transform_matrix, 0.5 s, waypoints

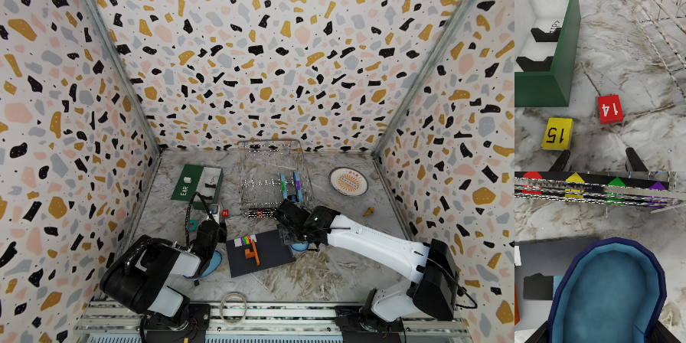R 230 -67 144, 40 3 -91, 15 -99 3, 69. L 317 213 49, 87 -8 -49, -9 -100 1, 39. Camera -110 67 870, 64 -1 -77, 1 -100 2
right matrix: 0.902 0.153 0.403 0.230 0.153 -0.988 0.034 -0.067 0.403 0.031 -0.915 0.144; gripper: 0.069
left matrix: 0.487 -0.090 0.869 0.317 -0.035 -0.996 -0.084 0.213 0.873 0.010 -0.488 0.049; gripper: 0.039

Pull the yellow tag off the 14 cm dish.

right gripper: 0.055
left matrix: 0.476 0.056 0.878 0.305 0.030 -0.998 0.047 0.195 0.879 0.004 -0.477 0.046; gripper: 0.040
